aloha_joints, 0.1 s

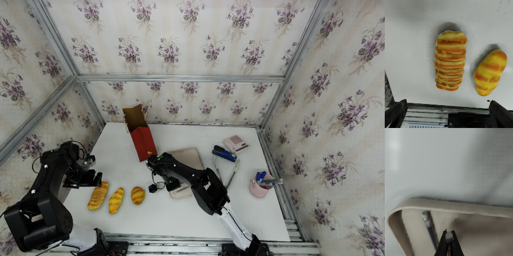R joints 50 136 113 -74 9 -61, 284 19 30, 6 -18 -98, 92 39 -1, 5. L joints 24 88 72 -75 0 22, 233 407 129, -2 0 -100, 4 -100 0, 94. Camera -87 -67 873, 68 0 -73, 1 -100 1
[0.413, 1.536, 1.254, -1.307, 0.004, 0.392, 0.99, 0.880, 2.370, 1.973, -1.296, 0.157, -1.058, 0.06]

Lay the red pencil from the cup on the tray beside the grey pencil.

[0.413, 1.536, 1.254, -1.307, 0.004, 0.392, 1.00, 0.884, 2.380, 1.958, -1.266, 0.157, -1.043, 0.01]
